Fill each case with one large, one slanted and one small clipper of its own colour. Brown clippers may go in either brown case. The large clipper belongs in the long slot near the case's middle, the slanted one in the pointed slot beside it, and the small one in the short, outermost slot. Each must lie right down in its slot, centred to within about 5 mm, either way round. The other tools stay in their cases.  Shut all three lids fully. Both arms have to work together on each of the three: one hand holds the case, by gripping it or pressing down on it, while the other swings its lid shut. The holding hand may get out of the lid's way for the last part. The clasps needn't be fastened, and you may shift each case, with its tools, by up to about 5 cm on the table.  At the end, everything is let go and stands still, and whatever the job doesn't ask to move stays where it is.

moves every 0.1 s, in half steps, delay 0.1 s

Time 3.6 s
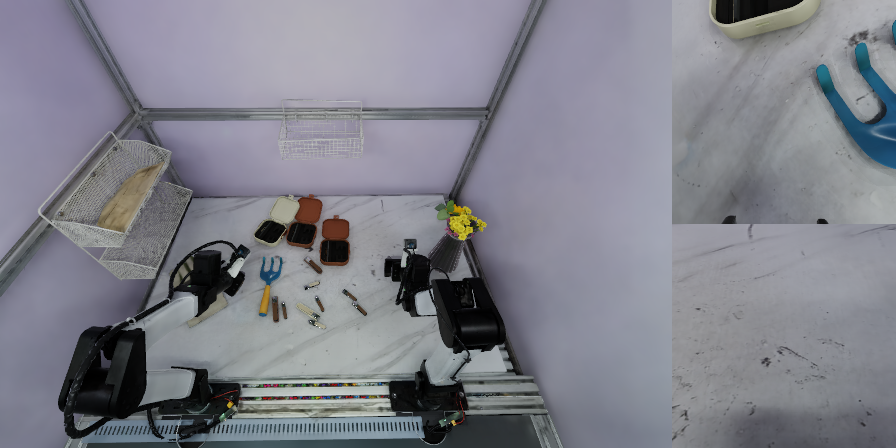C551 R558710383503546589600497498094 L418704368513572568582531452036

L554500476475552518500
L554502476475554515500
L552500475476554513500
L552500475477556512500
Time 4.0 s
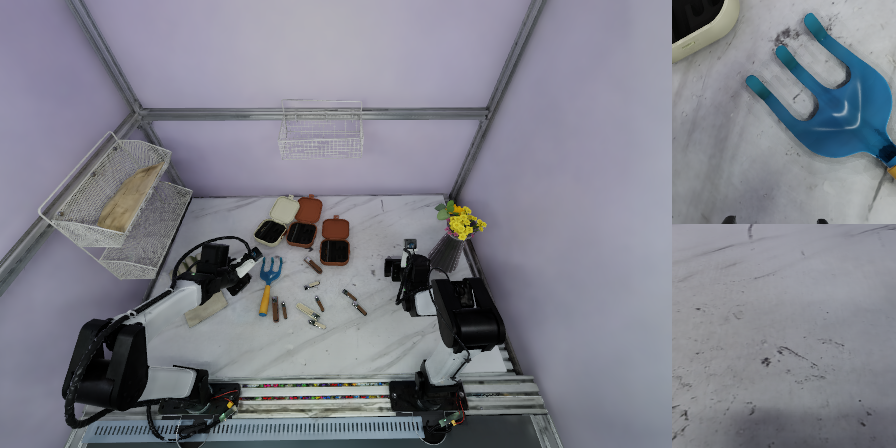C551 R558710383503546589600497498094 L426704366521581555565530430036

L554498472478556510500
L557498471479556508500
L555496470478556506500
L555496470479558504500
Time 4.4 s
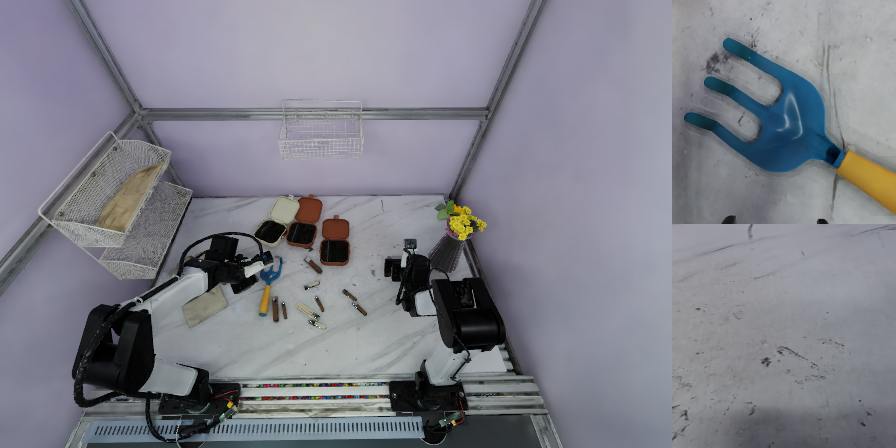C551 R558710383503546589600497498094 L434704364528587540543526414036

L555494470478558501500
L555496467479558499500
L556496466479558499500
L557498464479558497500
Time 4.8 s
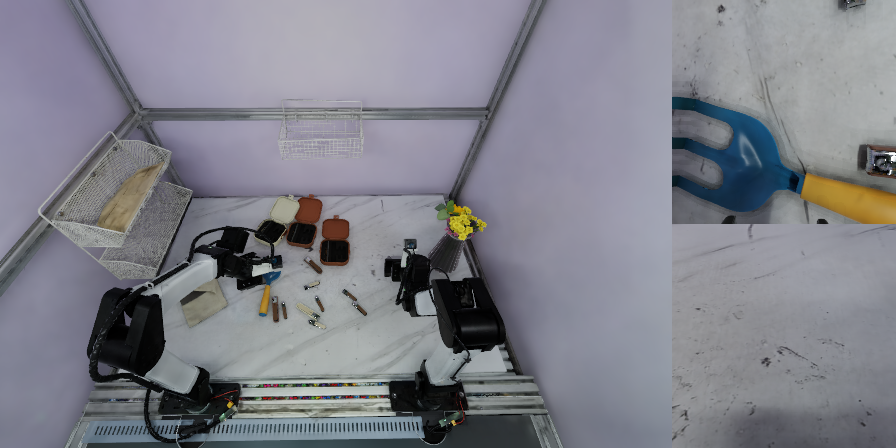C551 R558710383503546589600497498094 L442705362534591524519518403036

L557498464477558496500
L558498462478558494500
L557500459477558491500
L555500458478554489500
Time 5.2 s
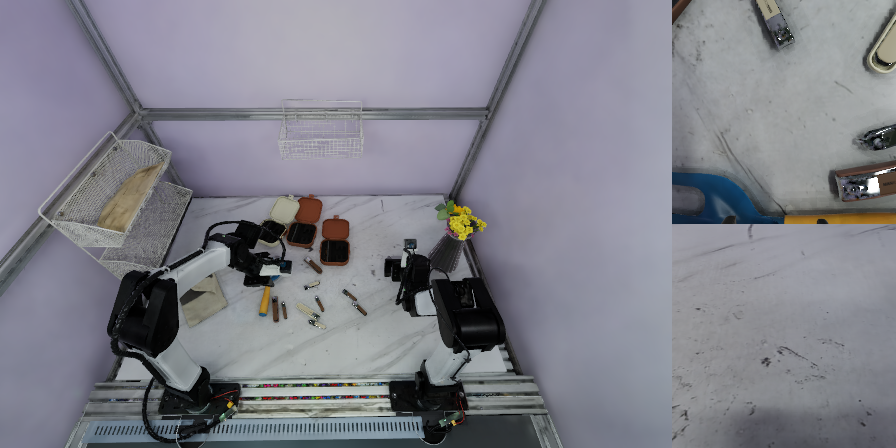C551 R558710383503546589600497498094 L450706360538592506492510401036

L547498461478550489500
L539496463480542490500
L534492467481534489500
L528492468483528490500
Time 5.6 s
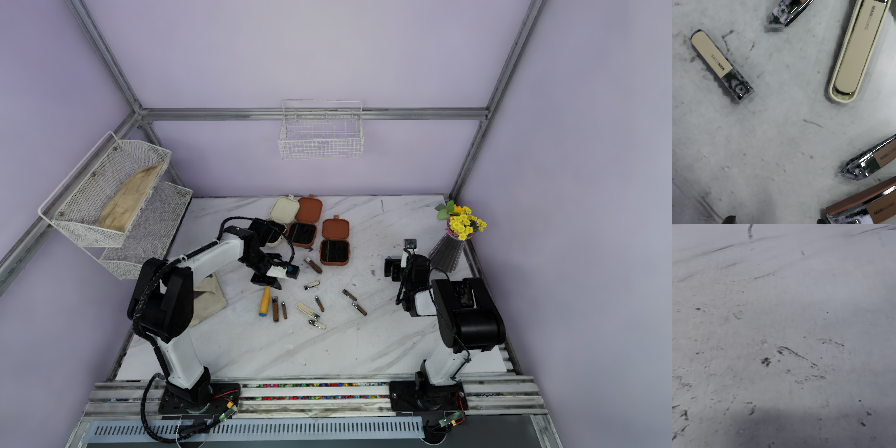C551 R558710383503546589600497498094 L457708358540591492471504404036

L527492470485526491500
L525492470485522491500
L525492470485522491500
L524492472485520491500
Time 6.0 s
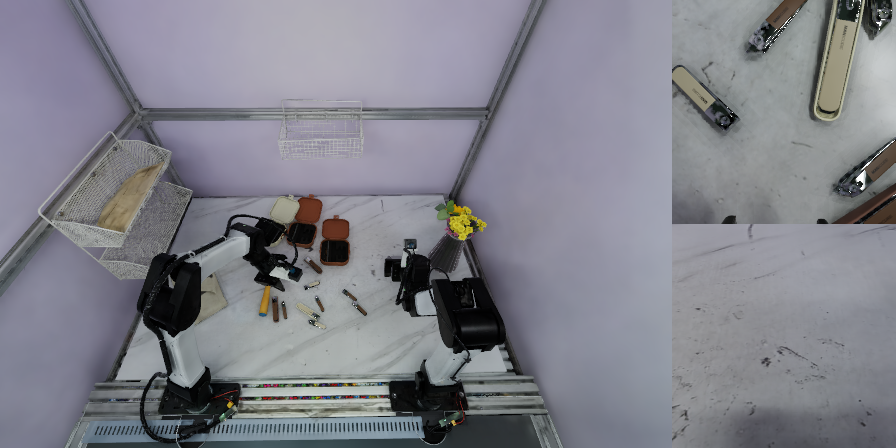C551 R558710383503546589600497498094 L460708356541590484460502408036

L520492475486516492500
L516492477488512493500
L511490478487510495500
L510490480487506495500
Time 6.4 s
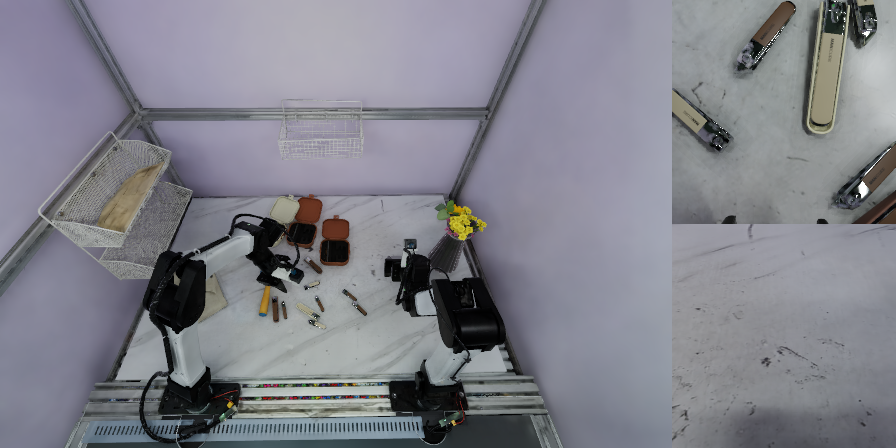C551 R558710383503546589600497498094 L462708355541589480455501411036

L509490482489506496500
L508490479489504496500
L506492483490504497500
L504494489492502498500
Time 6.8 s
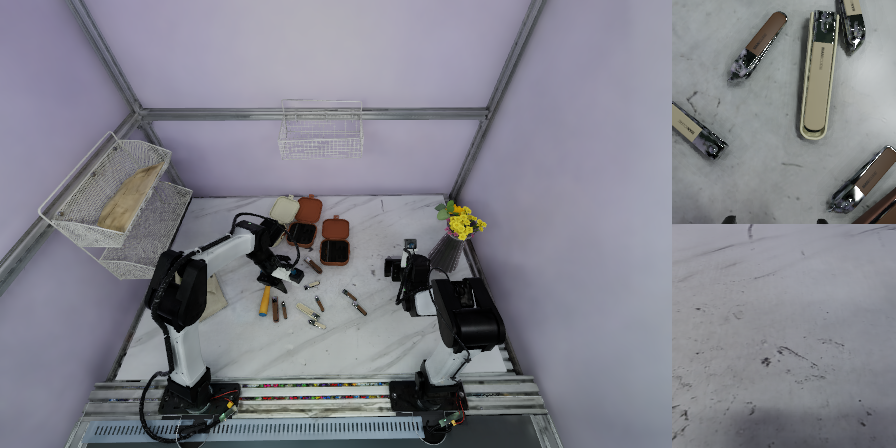C551 R558710383503546589600497498094 L463708354542588477453499412036

L501498494
hold
hold
hold
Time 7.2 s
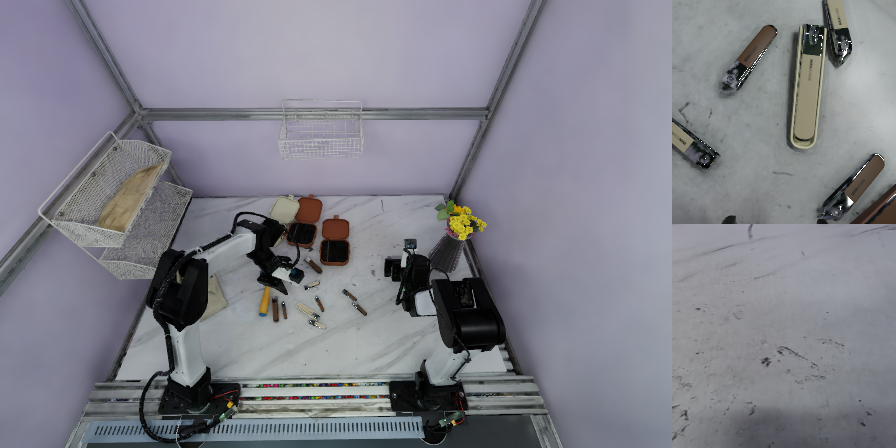C551 R558710383503546589600497498094 L464707352543586474452497412036

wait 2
L494500506
L488500509
L484500511
L482500510
L479500511
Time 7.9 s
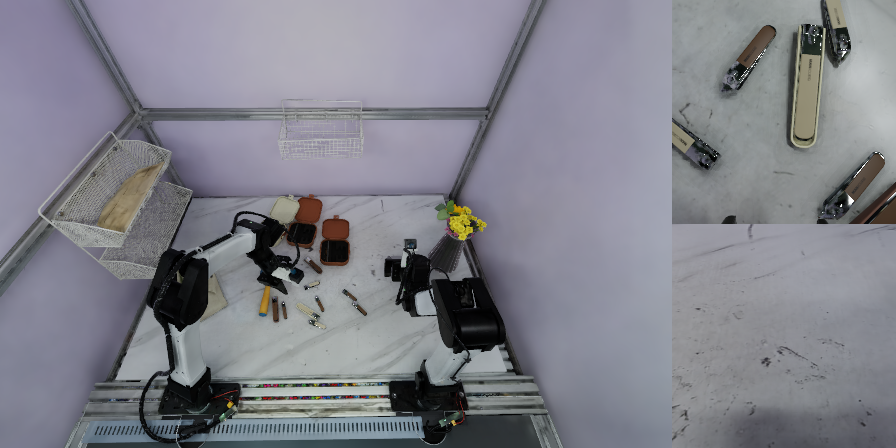C551 R558710383503546589600497498094 L463707353543586473451497413036

L478502510
L478502510
L481502508
L486502508
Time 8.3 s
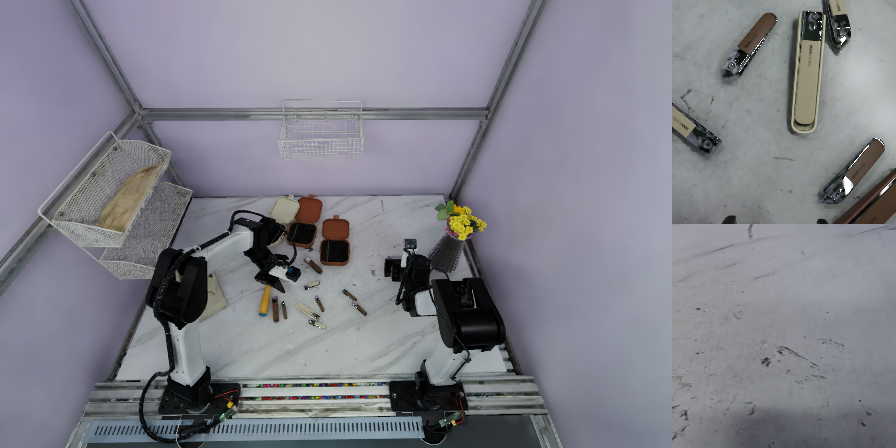C551 R558710383503546589600497498094 L461707354543586473451497413036

L491500504
L491502504
L491502504
L491502504
L493502503
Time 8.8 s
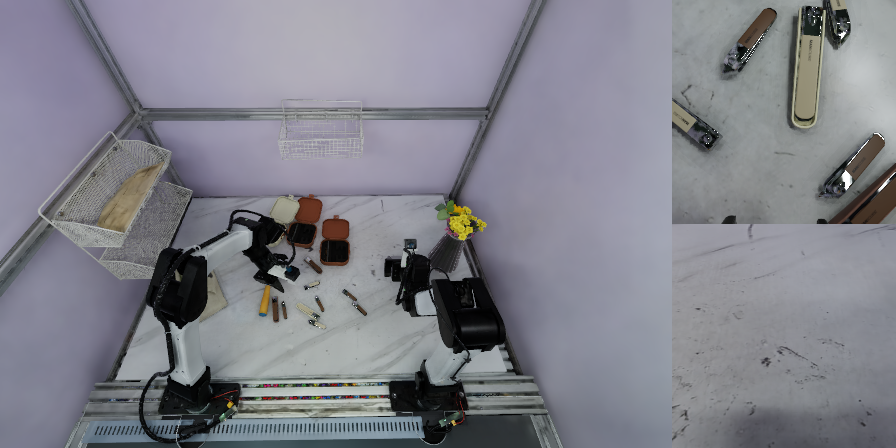C551 R558710383503546589600497498094 L461707354543586473451497413036

L495502501
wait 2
L502502497
L510504492502502501500
L524510479
L536516468502506501500
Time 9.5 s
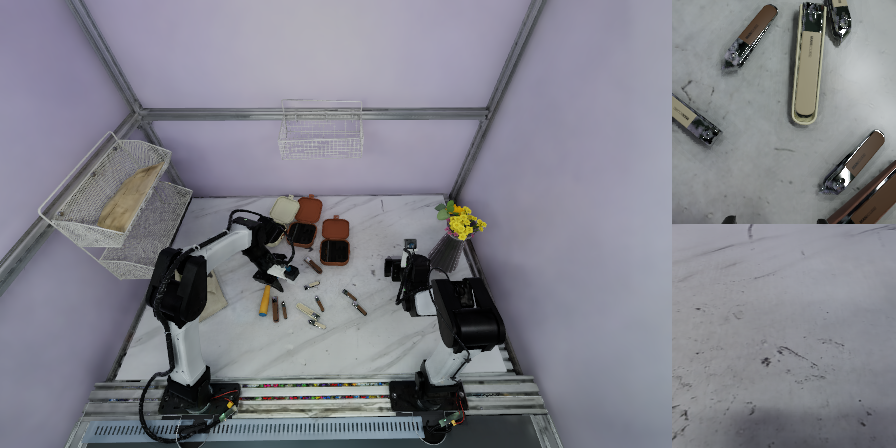C551 R558710383503546589600497498094 L460707355543586473452497412036

L552522452502508501500
L562518446504508500500
L565516450507506500500
L561510460508504498500
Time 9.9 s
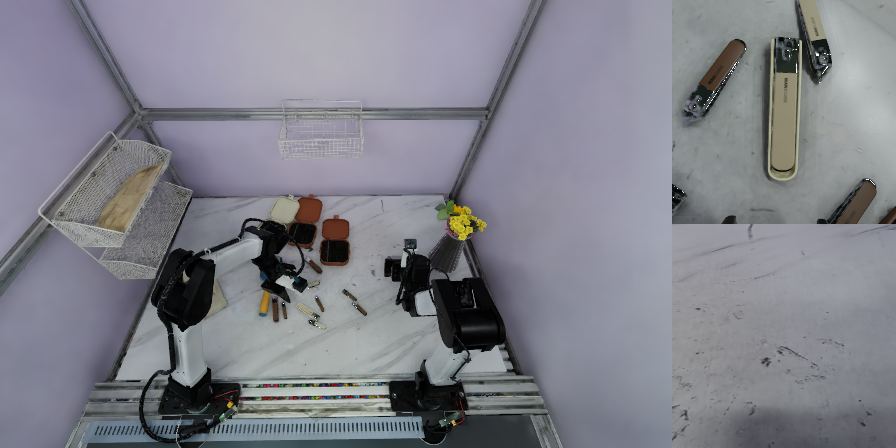C551 R558710383503546589600497498094 L467712346540586468446494416036

L545500480511500497500
L536504487509498496500
L529508487509498496500
L522508490508498498500
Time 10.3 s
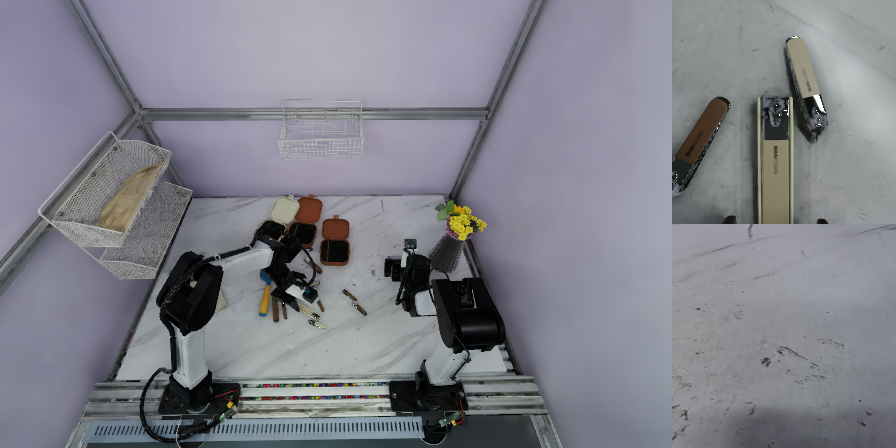C551 R558710383503546589600497498094 L474715341538586468444494418036

L520510491507500497500
L515512498507498497500
L511512497507498497500
L508516495
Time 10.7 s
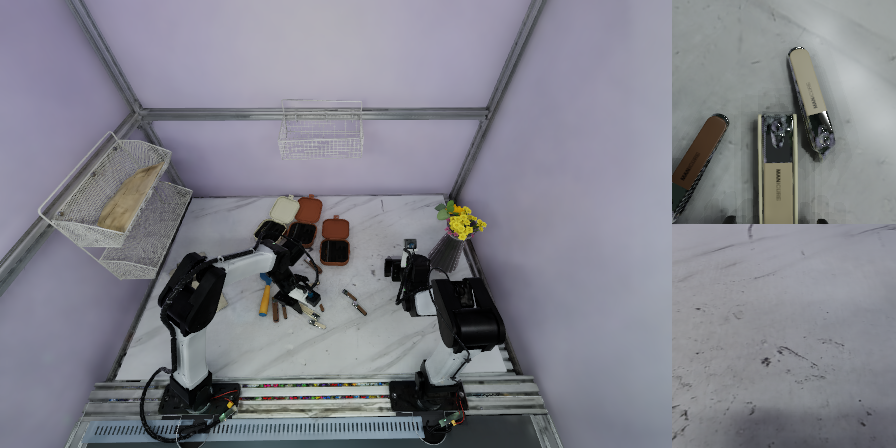C551 R558710383503546589600497498094 L476717340539587469443496418036

L509518493
L508514495
L508514495
L508516495
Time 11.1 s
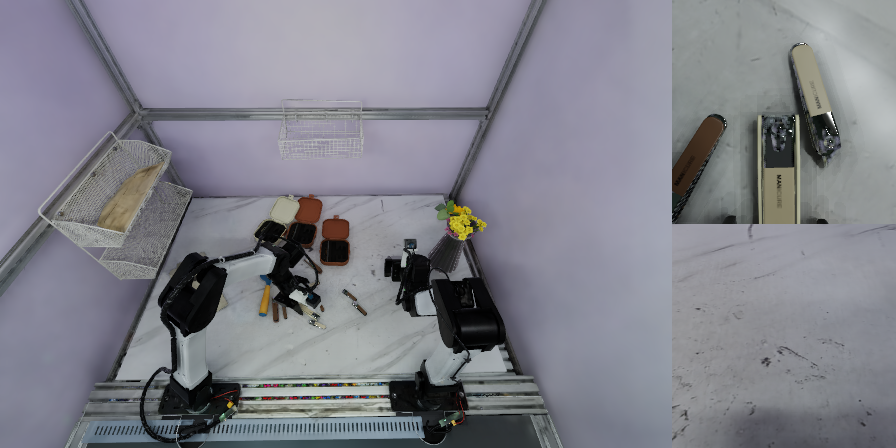C551 R558710383503546589600497498094 L476719340540587470443498418036

L506520494
L505522491
L503522490
L503524490
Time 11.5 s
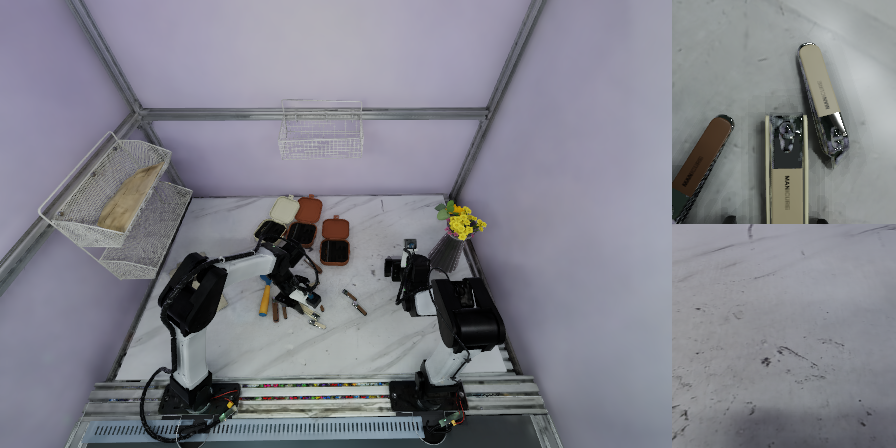C551 R558710383503546589600497498094 L476719341541587471443499418036

L502524489
L500524488
L500524488
L500524488
L500524488
L500524488
L500524488
L500524488
L500518488
L500514488
L500504488
L500494488
L500492488
L500488488
L502488489
L502488492
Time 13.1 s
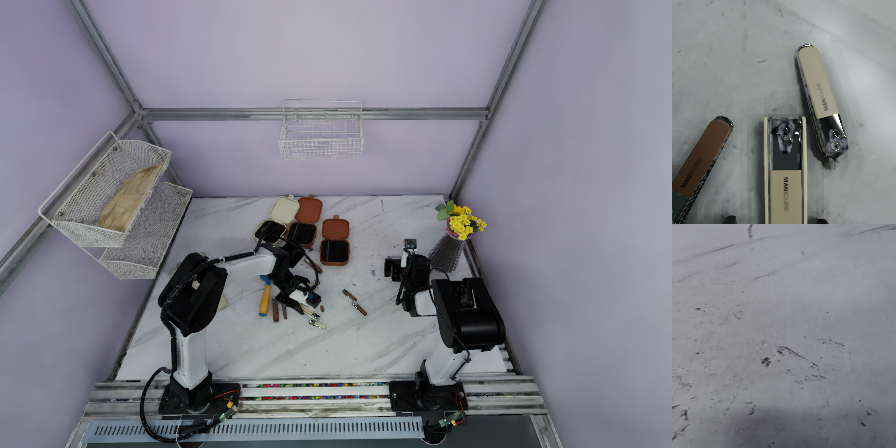C551 R558710383503546589600497498094 L476719341541586470443498418036

L504488493
L505490496
L507490497
L507488497
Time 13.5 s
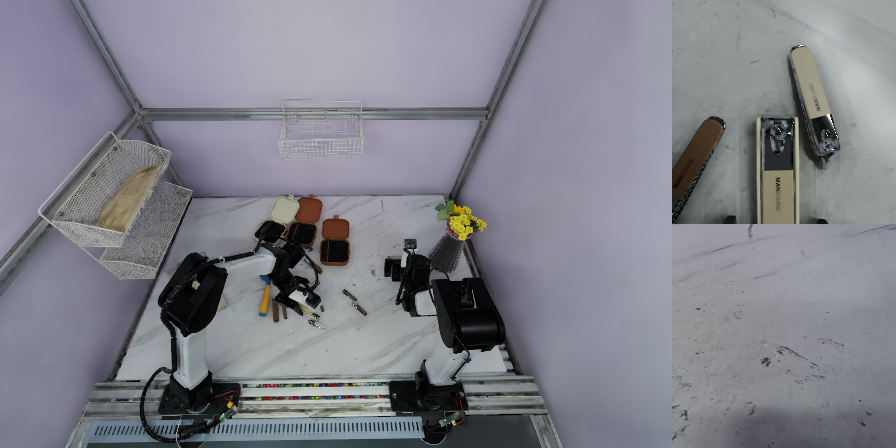C551 R558710383503546589600497498094 L476719340540586470444497417036

L504490498
L503490499
L501490503
L501494503
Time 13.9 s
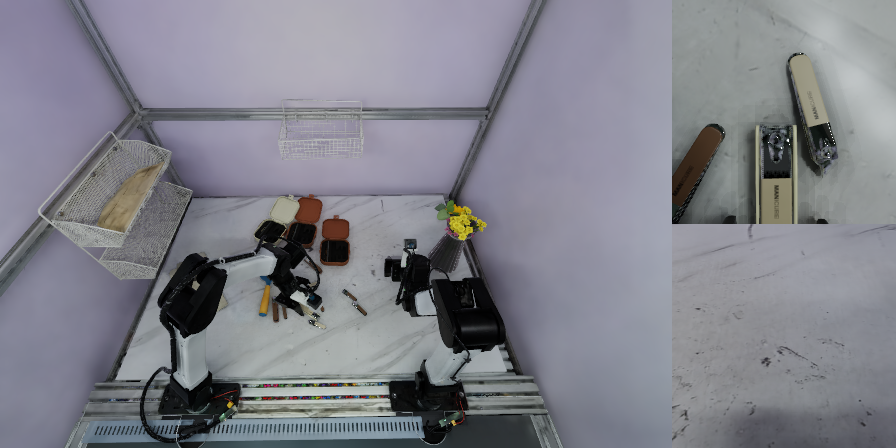C551 R558710383503546589600497498094 L477718340539587470444497417036

hold
hold
hold
L500500500500500500465
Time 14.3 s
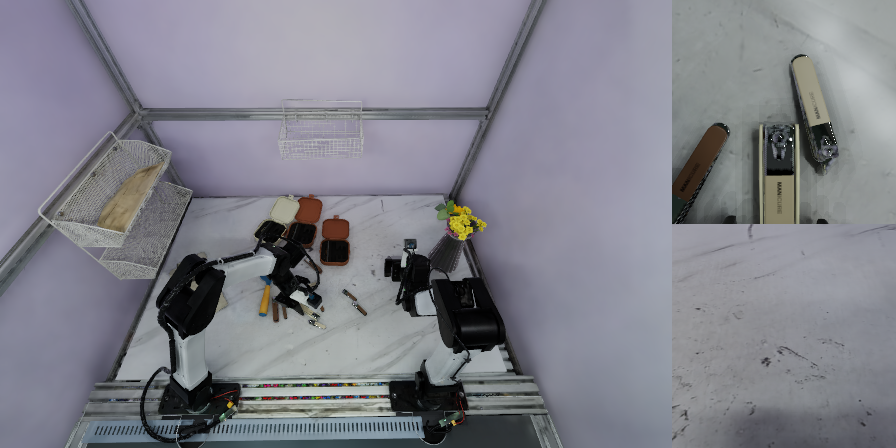C551 R558710383503546589600497498094 L477718340540587471444498417036

L500502500500500500465
L500500500500500500485
L500500500500500500484
L500502500500500500484
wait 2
L500500500
hold
L500496500
L500490500
L498480503500496500490
L495470509499494502490
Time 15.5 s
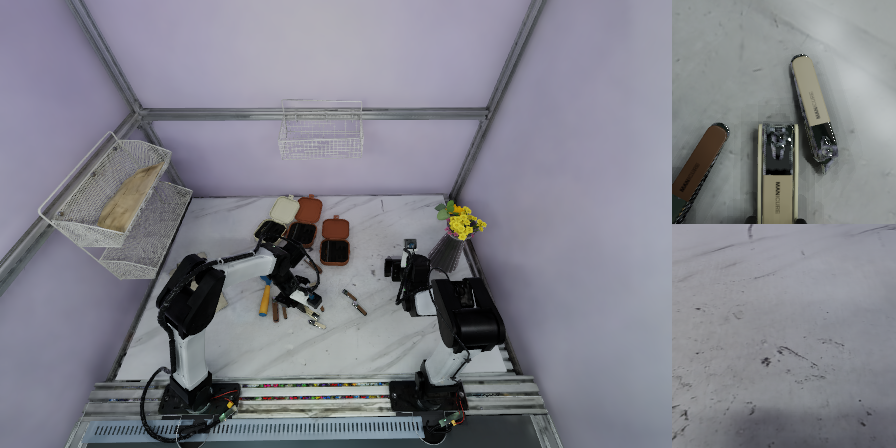C551 R558710383503546589600497498094 L477717340540587471444498417017

L489458522501486503490
L486452536502478504490
L476454551501468505490
L466460564502458508490
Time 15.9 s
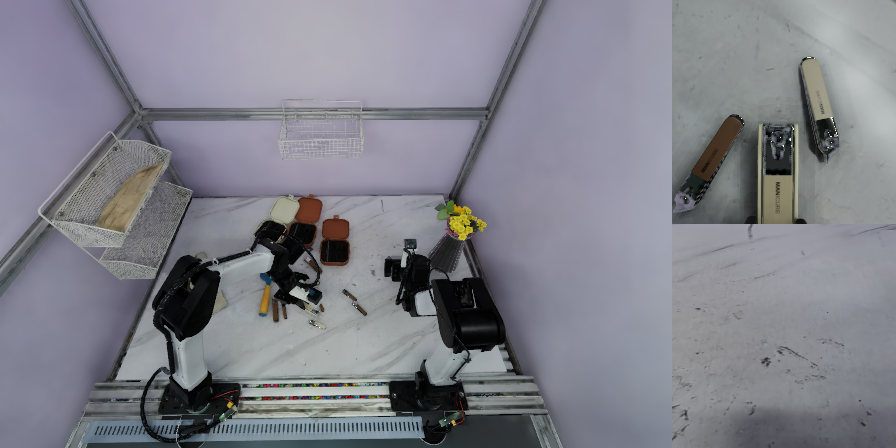C551 R558710383503546589600497498094 L476713342540588474449498414017

L461468572501450510490
L460472574501448510490
L460474579500446507490
L461476581503444507490
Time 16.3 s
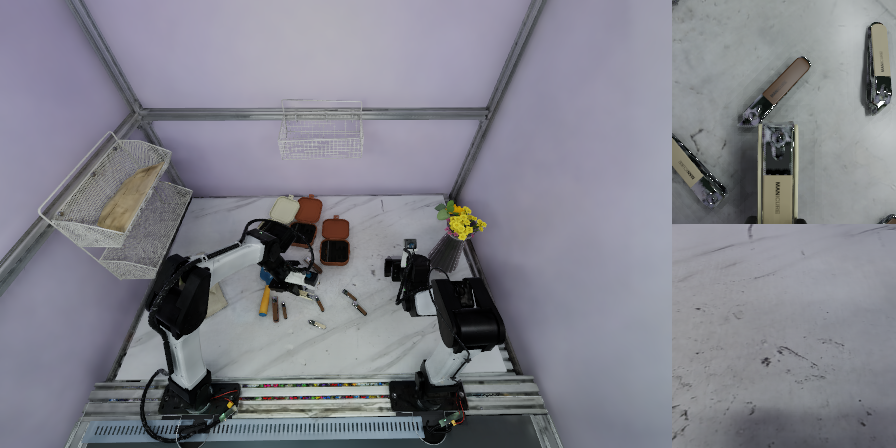C551 R558710383503546589600497498094 L470709352541590484470496405017

L460482583503444507490
L460486586503444507490
L461488593504444505490
L460494595505444503490
